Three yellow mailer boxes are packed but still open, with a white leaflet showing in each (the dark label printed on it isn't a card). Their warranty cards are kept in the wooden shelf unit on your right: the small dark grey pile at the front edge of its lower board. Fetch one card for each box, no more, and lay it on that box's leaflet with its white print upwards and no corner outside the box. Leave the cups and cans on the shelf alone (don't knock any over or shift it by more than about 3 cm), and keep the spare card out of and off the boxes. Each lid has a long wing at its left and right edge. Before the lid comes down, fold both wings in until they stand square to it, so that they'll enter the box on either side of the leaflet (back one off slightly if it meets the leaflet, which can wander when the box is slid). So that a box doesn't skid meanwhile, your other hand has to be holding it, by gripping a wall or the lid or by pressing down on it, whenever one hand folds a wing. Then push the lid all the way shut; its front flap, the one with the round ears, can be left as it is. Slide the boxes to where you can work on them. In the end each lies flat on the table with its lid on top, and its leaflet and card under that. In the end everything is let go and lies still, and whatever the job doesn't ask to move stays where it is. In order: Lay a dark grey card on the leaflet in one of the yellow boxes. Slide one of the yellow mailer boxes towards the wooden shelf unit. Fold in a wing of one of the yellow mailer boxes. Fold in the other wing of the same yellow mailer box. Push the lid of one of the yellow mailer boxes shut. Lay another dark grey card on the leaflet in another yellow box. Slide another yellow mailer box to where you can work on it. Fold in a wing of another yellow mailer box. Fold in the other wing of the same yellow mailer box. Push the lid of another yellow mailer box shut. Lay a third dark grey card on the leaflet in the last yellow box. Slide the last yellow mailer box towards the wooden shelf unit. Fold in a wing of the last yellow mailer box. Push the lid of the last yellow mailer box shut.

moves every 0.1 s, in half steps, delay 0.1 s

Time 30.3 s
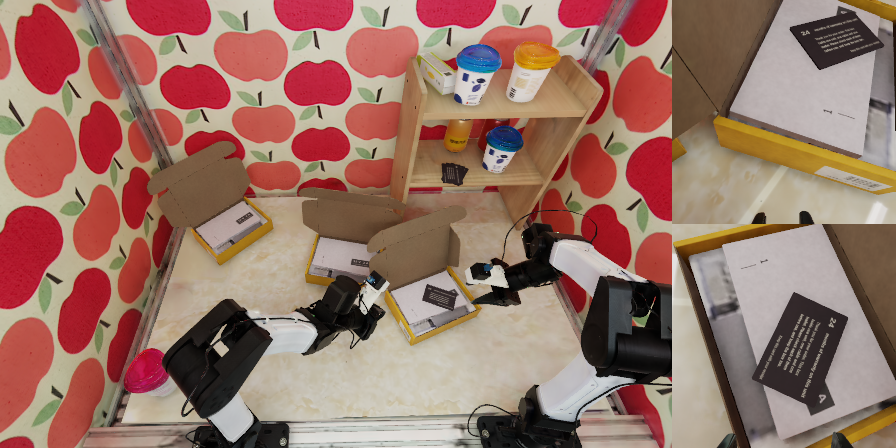C550 R581698356437577507495487599044 L524706350570558541561481423013

R525510479499478435491 L464440553513480441495
R527508483499480435494 L467448556513480443500
R530506483501482436495 L481454552511484449500
R530504483501482436500 L489452548511486455500
R531504484502482437500 L497446544513490459500
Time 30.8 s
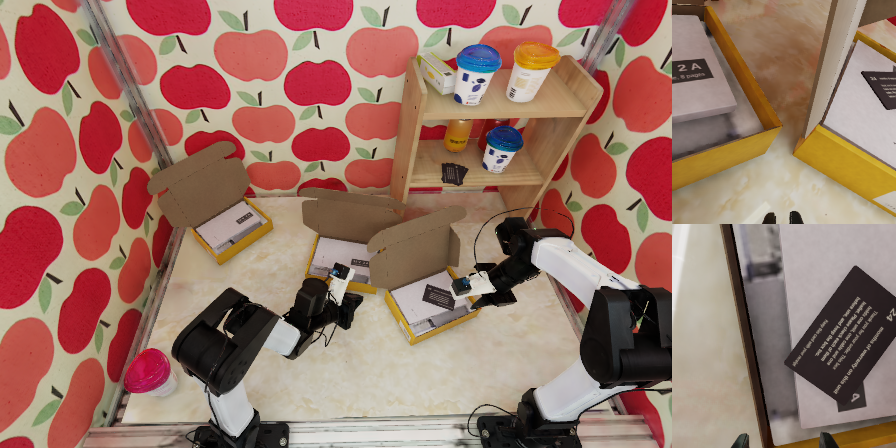C550 R580700352465594499475491596034 L513707360572542555569465437005

R533502488502482437500 L497448542513490462500
R532508493505486447500 L502452535514492467500
R532512495506490455500 L506454531513494472500
R531522500504496467500 L510450529515496476495
R528530500502500476500 L509450530516496477495
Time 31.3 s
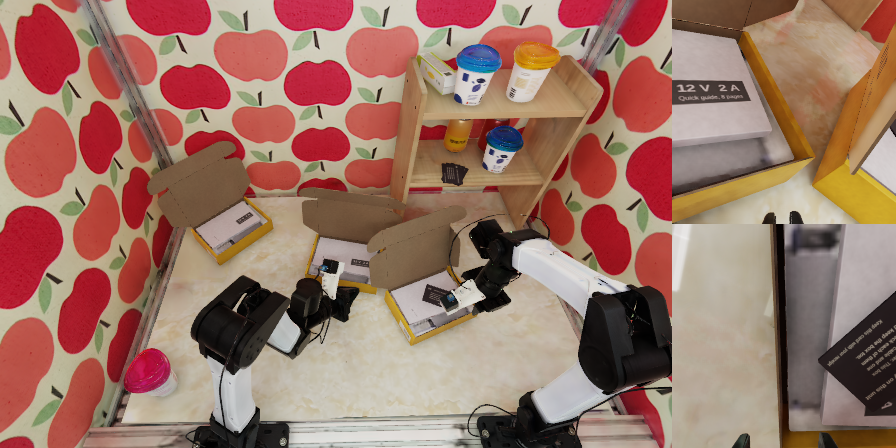C550 R581703350491600498462499593033 L512708366571534561570456443003

R523526503501500483500 L507450526517496480500
R518526507503500487500 L507456524514498483500
R515526507502500488500 L505456522514498483500
R515530504499500489500 L505456522513498485500
R515528504499498489500 L503460521513498485500
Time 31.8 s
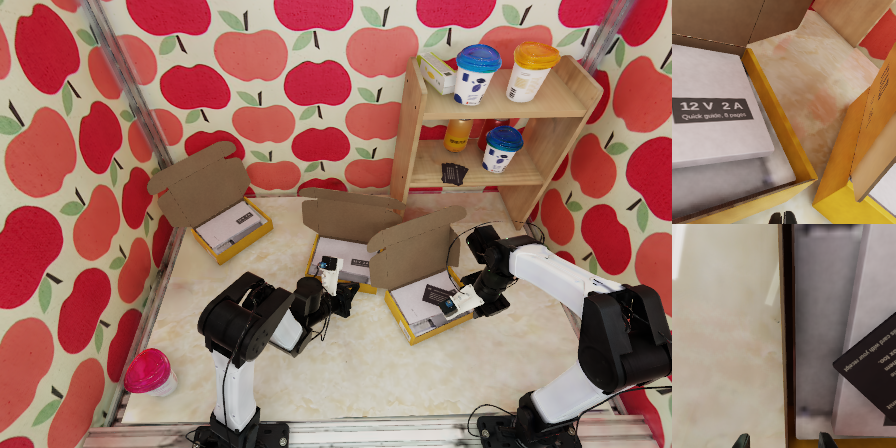C550 R583707349495600499463499593033 L512707369571530563569453444000

R515528504499498489500 L505460519514498486500
R514526501499498489500 L505460519514498486500
R514524501499498489500 L506460518513498487500
R514518501499498489500 L506458515513500487500
R514512501499498489500 L505458512515500489500
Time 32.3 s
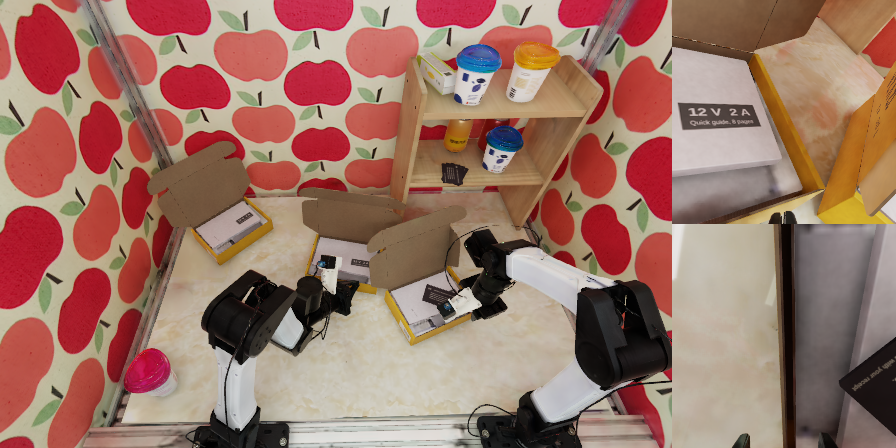C550 R583711350495600499463499593033 L512707370570529565569452446000

R514510501499498489500 L505460509513502490500
R516508500499498489500 L505462509513502490500
R511508499498498490500 L505462509513502490500
R508504499498498493500 L505464509512502489500
R504502498 L505470507509502492500
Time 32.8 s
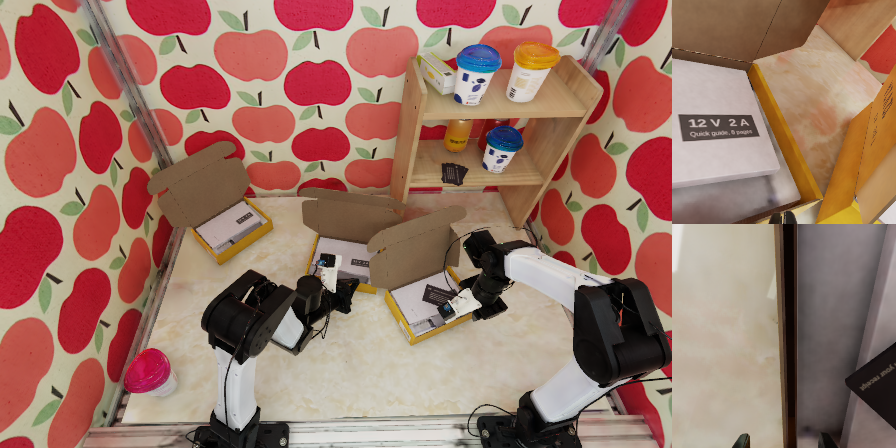C550 R584712350499600500463500593033 L512706371570527566569452446000

L503480503507502495500
L504490498
L503494497
hold
hold
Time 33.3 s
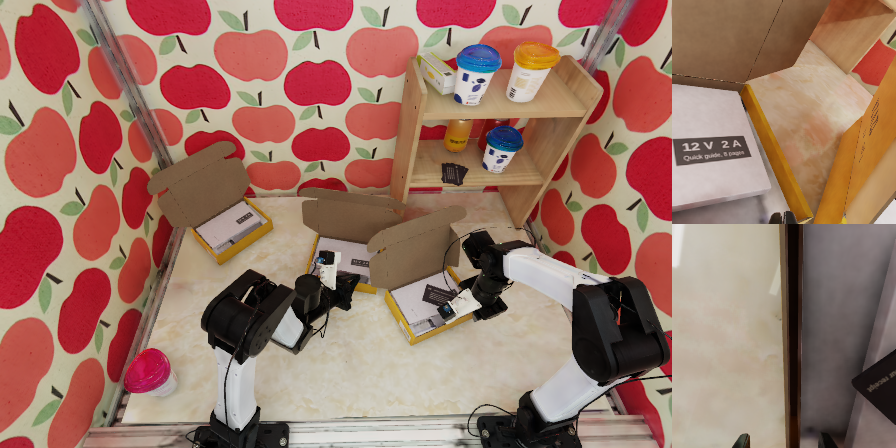C550 R585712350501600499462501593033 L513702372571522567567452444000

hold
hold
hold
hold
hold
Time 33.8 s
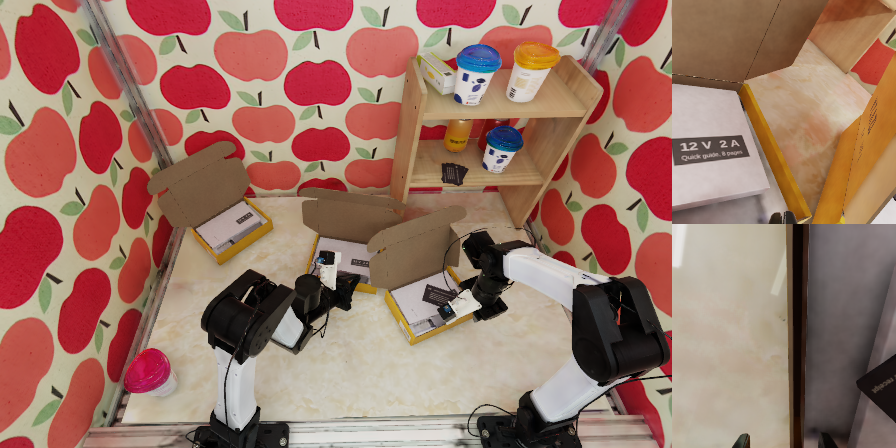C550 R585712349501600498462502593033 L513702372572522566567452443000

hold
R499498502502500501467
R499498502502500501467
R499498502502500501487
L500506500
L498506499
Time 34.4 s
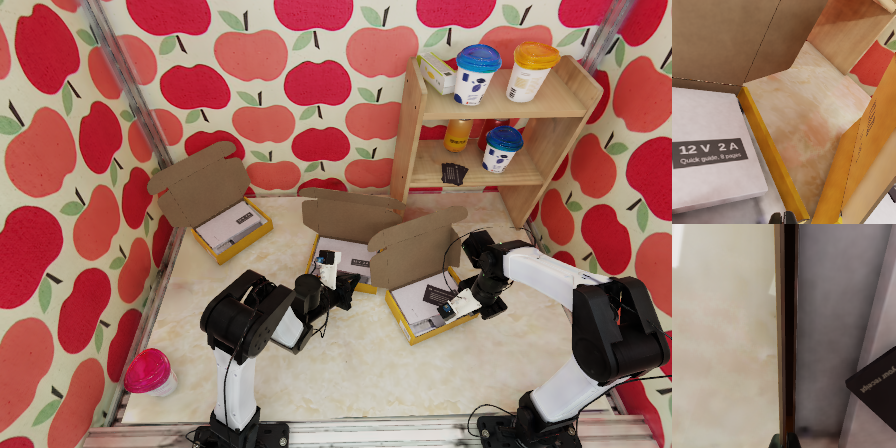C550 R584712350500600499462501592003 L513702372572521566567452443000

L500506500
L506506505
L515506510
L532504521
L545506534
L554514532
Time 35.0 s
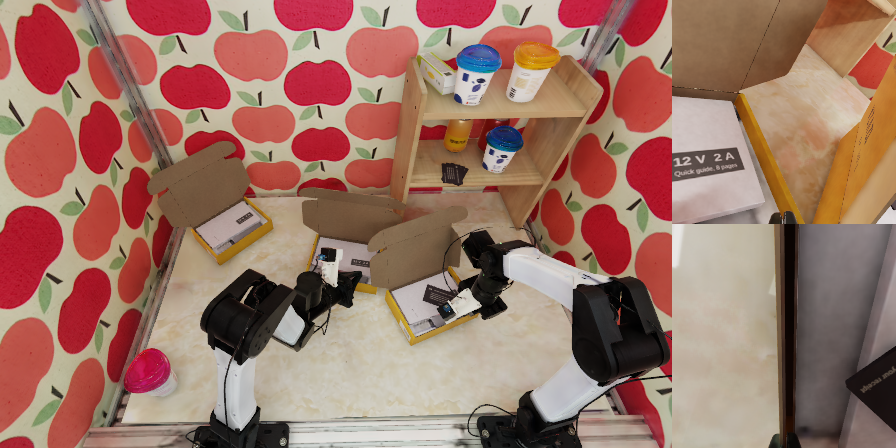C550 R584712350500600499462501592003 L515700374572520566566452442000

L555526527493496502500
L540528515492494504500
L526526509493494502500
L509520489493494502500
L502514476495494503500
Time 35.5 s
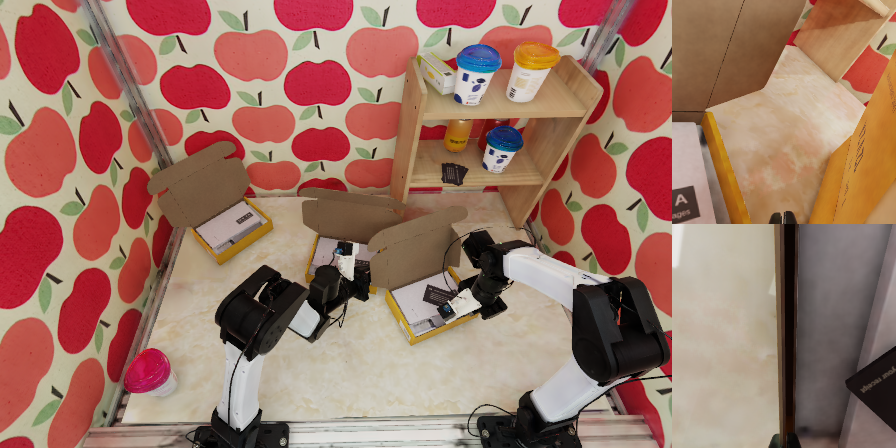C550 R584712350500600499462501592003 L524700377573519566566453441000

L499508457495496503500
L500496446
L511478449
L519476458501494498500
L514486473500494497500
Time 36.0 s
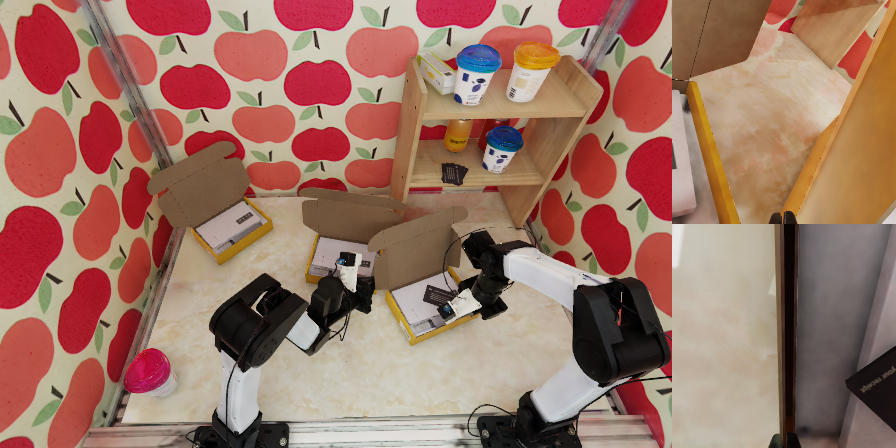C550 R585712350500600499462501593003 L525700369573523565566452442000

L514496483498494499500
L512500489497492500500
L516498490497494500500
L516496490
L510494498
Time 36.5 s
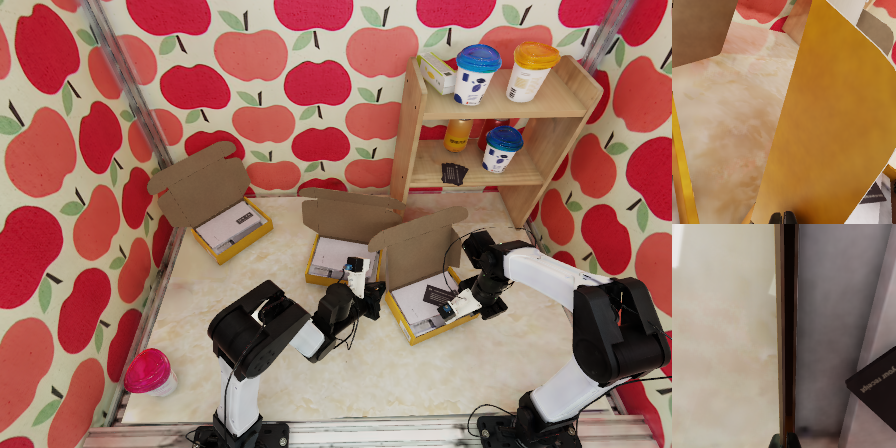C550 R585712350500600499462501593003 L530698364572522565566452442000

L510494503
L515492504
L520488504
L520490504
L516492506
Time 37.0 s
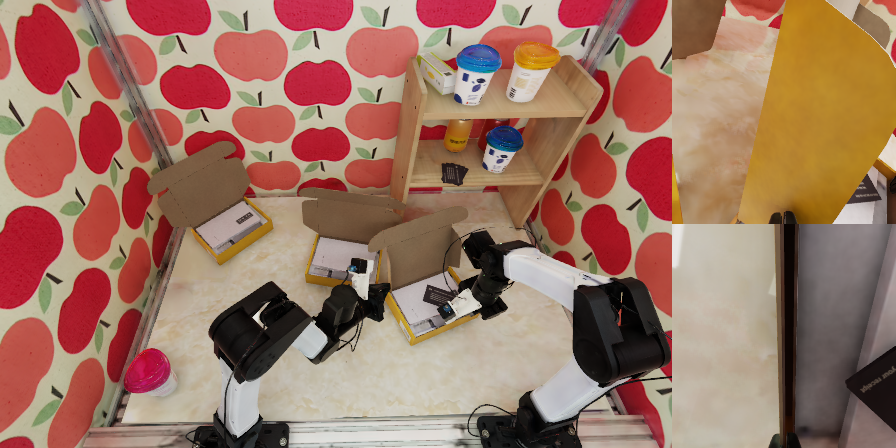C550 R585712350500600499462501593003 L532698363572523565567452443000

L511496506
L508498506
L505500507
L506500505
L505500504
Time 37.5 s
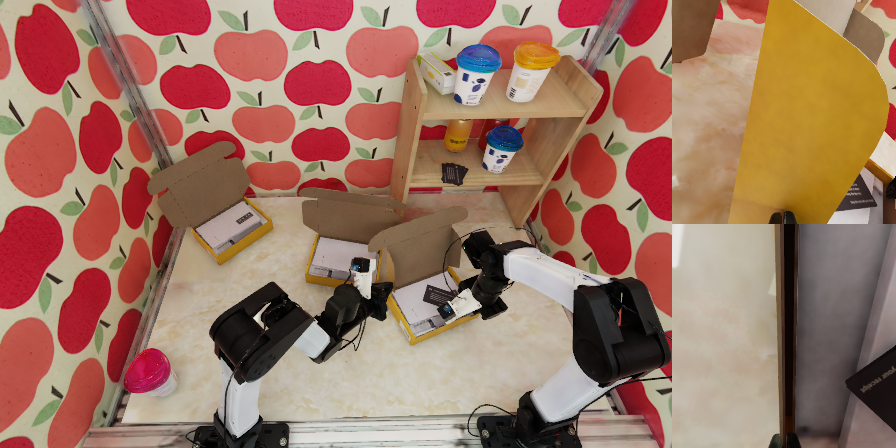C550 R585712350500600499462501593003 L533697363572522566567452443000

L503504503
L500508500
L499508502
L500508500
L500506500
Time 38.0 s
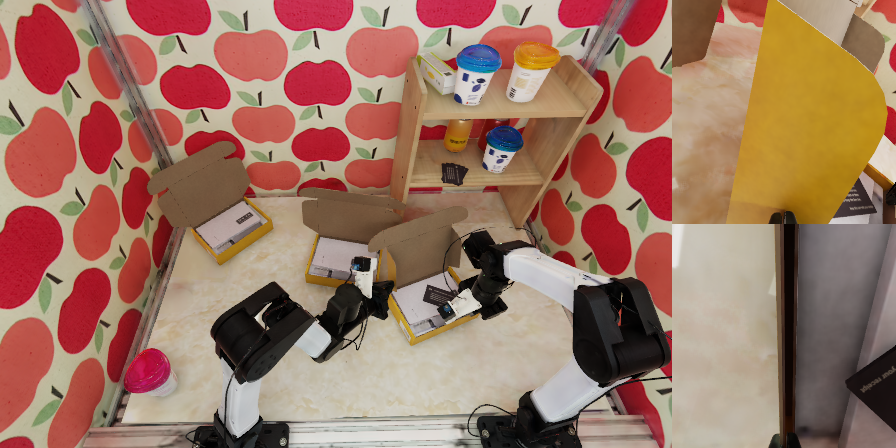C550 R585712350500600499462501593003 L533696364571522567567452444000

hold
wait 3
L493496496
L485496496
L474490497504510495500
L465484495506520492500
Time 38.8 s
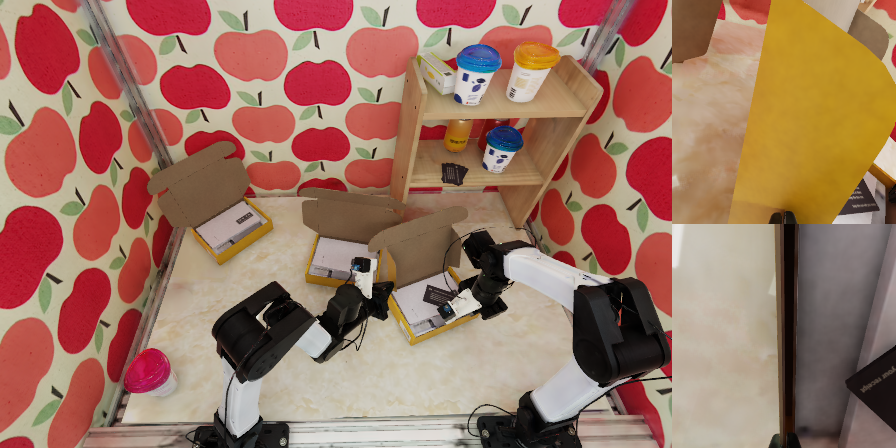C550 R585712350500600499462501593003 L533698364571523566567452444000

L463470504510534485500
L474454510517546480500
L487450515519558477500
L496456520519564480500
L506460521518564481500
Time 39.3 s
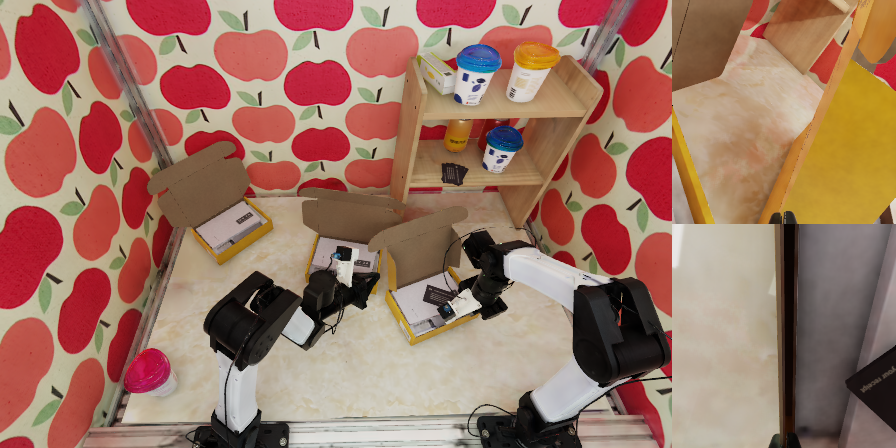C550 R584712350500600499462501593003 L525695370582515555554447434000

L511460512517560486500
L513468500515554489500
L509478492511542493500
L510480498507542495500
L511478506504542495500
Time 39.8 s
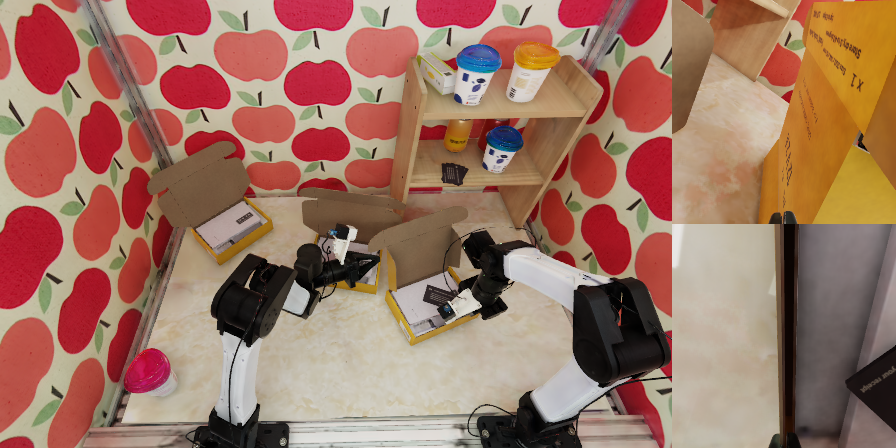C550 R584712350500600499462501593003 L526689378595503531529450418000

L511482506501536496500
L505494497496528499500
L501508483493520502500
L500512484493512502500
L498510490493508502500
